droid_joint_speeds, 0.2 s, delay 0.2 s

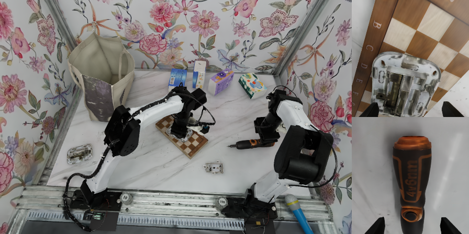R joints -14 95 68 -63 1 68, 278 -371 79, -1 -1 -100, -99 -14 1, 61. L joints -48 130 116 -75 -2 58, 301 -23 73, 4 2 -100, -96 27 -3, 68. Camera -150 -14 859, 55 2 -83, 4 -100 0

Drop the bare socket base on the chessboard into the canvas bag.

[0.00, 0.00, 0.00, 0.00, 0.00, 0.00, 0.35, 0.02, -0.01, -0.01, 0.02, 0.00, 0.03, 0.27]
